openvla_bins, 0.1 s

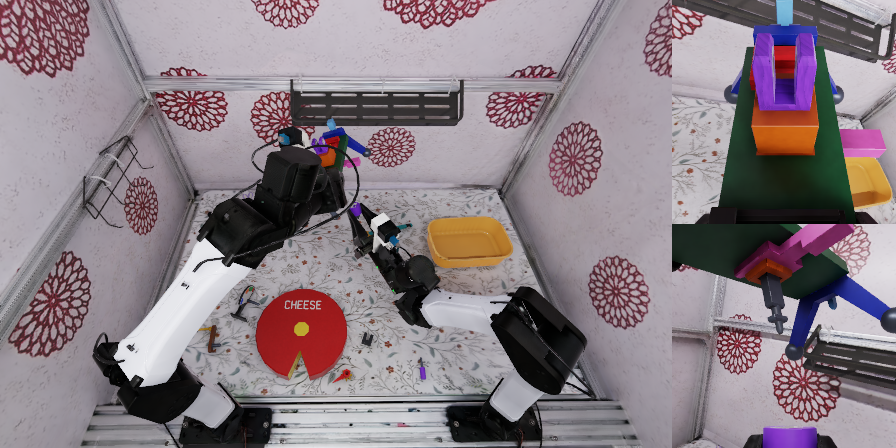R 47 -25 733, -53 -84 13, 84 -49 23, 24. L -22 -79 632, 31 -40 86, 91 -14 -40, 60. Camera 885, 0 -64 -77

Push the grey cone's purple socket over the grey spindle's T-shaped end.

129 128 128 129 131 131 35 131 133 130 123 130 132 139
